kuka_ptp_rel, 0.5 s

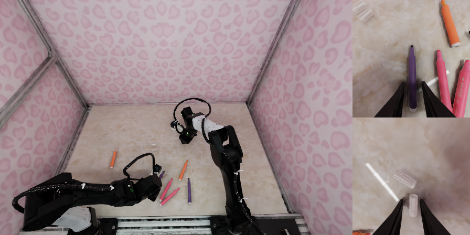R joints 21 129 98 -47 -9 -34, 437 -111 14, 13 21 -97, 82 -57 -2, 35. L joints -66 86 31 -6 -20 -30, 176 48 17, 49 -27 -83, -50 -87 -1, 37. Camera -114 -58 881, 64 0 -77, -2 -100 -1

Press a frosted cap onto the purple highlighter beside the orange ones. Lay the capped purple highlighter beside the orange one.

R: PTP_REL {A1 -0.05, A2 0.81, A3 -0.05, A4 -0.99, A5 0.01, A6 -0.22}
R: GRIP(35.5)
L: PTP_REL {A1 -0.03, A2 0.64, A3 -0.28, A4 -1.63, A5 0.54, A6 -0.26}
L: GRIP(37.1)
